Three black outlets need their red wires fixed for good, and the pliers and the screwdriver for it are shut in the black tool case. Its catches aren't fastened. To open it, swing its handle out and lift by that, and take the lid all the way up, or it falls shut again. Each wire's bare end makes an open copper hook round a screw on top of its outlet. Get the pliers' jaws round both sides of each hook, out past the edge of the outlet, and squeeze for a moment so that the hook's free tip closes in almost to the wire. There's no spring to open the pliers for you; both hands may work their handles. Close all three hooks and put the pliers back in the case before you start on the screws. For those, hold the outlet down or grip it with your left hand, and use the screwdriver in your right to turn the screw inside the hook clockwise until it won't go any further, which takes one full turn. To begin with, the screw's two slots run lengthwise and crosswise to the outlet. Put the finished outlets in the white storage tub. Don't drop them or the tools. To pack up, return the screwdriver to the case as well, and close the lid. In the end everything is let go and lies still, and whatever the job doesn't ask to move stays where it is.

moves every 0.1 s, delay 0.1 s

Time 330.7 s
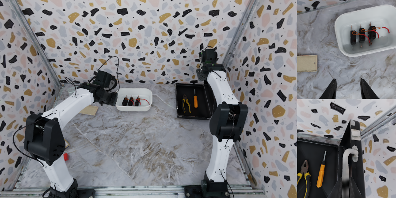C548 R588650435538564567588454493009 L454670400513583554598499478040

R459514502503502500500
R461517503503502500500
R463518503503502500500
R477512503503503500500
R477514503503503499500
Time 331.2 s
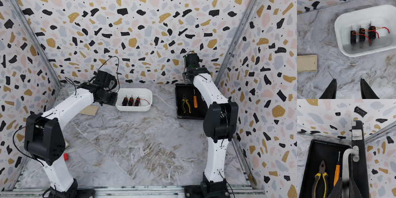C548 R571657435537564568589454495009 L454670400513583554598499478040

R474517502504502499500
R478514502504502499500
R475519502504502499500
R475520503504502499500
R482514503504503499500
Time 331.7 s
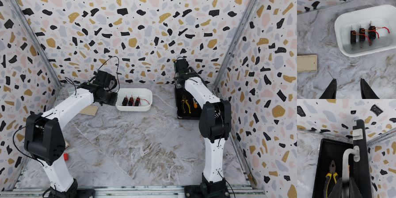C548 R561664434536563569588453497009 L454670400513583554598499478040

R479519502504502499500
R477522501505502499500
R482516501505502499500
R480521502505502500500
R479523502505502500500
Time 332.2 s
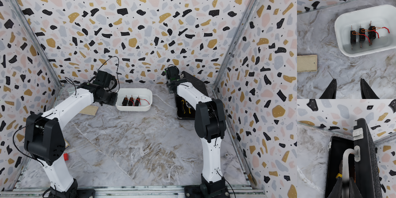C548 R553674434536563569588452498009 L454670400513583554598499478040

R484517502505502500500
R482522501505501499500
R481525500505501500500
R485518501505501500500
R485522501505501500500
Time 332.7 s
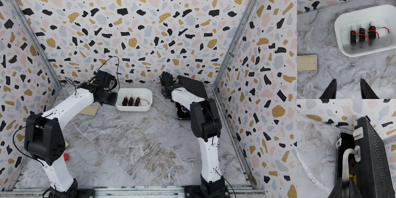C548 R547685433535562570587451500009 L454670400513583554598499478040

R486521500504501500500
R487520499504501499500
R489520499503501499500
R491518499503501499500
R492515499503501499500
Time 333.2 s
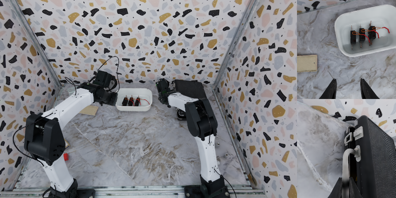C548 R544695432535562570586450501009 L454670400513583554598499478040

R493513499503501500500
R494509499
R495507498502502499500
R495507498
R496508497501502499500
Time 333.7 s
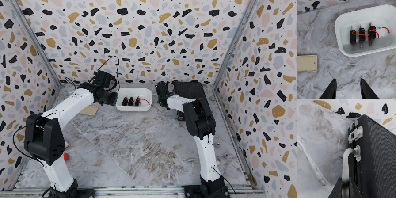C548 R544698432535562570586449501009 L454670400513583554598499478040

R496510496500502499500
R496510496
R496509496
R497507496
R497506496
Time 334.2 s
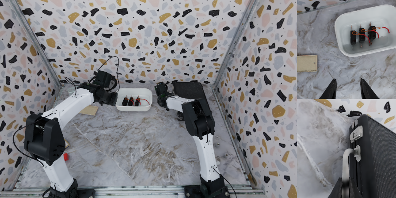C548 R543700432536562570586449501009 L454670400513583554598499478040

R497506496
R497505496
R498503497
R499502498
hold
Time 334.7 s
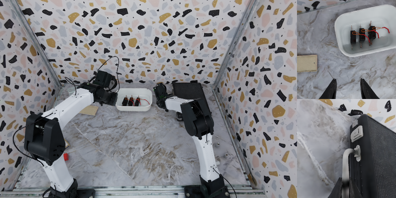C548 R542701431537562570586448500009 L454670400513583554598499478040

hold
hold
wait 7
R501501499499500500523
R501502499499500500523
R501501500499499499514
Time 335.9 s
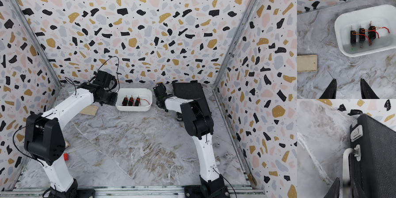C548 R542701430537562569586450499031 L454670400513583554598499478040

R503499501
R504498502
R504498502
R502498502
R501498501
R496489501502498500500
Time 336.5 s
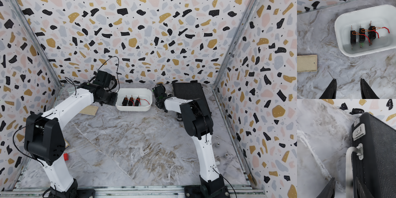C548 R542702430537562569586449500031 L454670400513583554598499478040

R490479501504497501500
R485470500506497502500
R482459500508497504500
R483447491509496504500
R488437483509497505500
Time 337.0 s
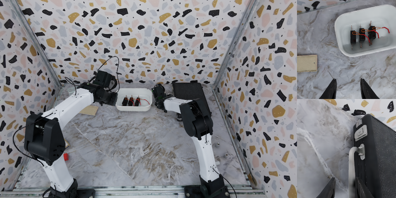C548 R539699429535561571586448502031 L454670400513583554598499478040

R498430470508498504500
R505427461507499504500
R510430452505500503500
R512433449504501502500
R508452465503501502500
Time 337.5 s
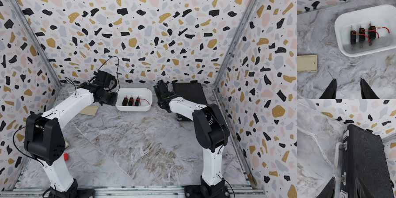C548 R541676414531558575587450502031 L454670400513583554598499478040

R504472480502502502500
R502489492
R500496495
R499494497
R499493498502501502500
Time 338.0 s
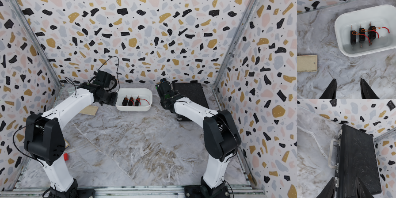C548 R542671409532558575587450502031 L454670400513583554598499478040

R499493499502501502500
R499493499
R499493499
R499493500
R500493500
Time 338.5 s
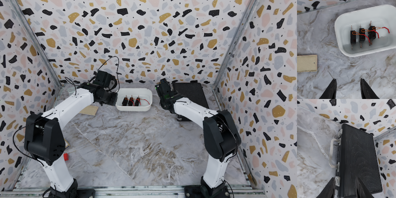C548 R542671409532558575587451501031 L454670400513583554598499478040

R500494500
R500495501
R500498501
hold
hold
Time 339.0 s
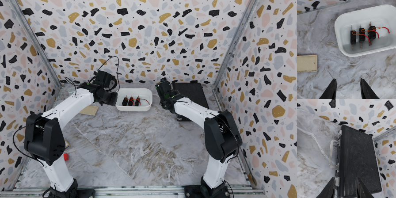C548 R542669409532558575587451500031 L454670400513583554598499478040

hold
hold
hold
hold
hold
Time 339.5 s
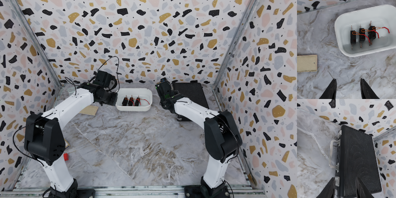C548 R542669409532558575587451500031 L454670400513583554598499478040

hold
hold
hold
hold
hold
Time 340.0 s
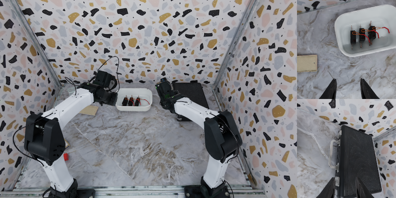C548 R542669409532557575587452500031 L454670400513583554598499478040

done
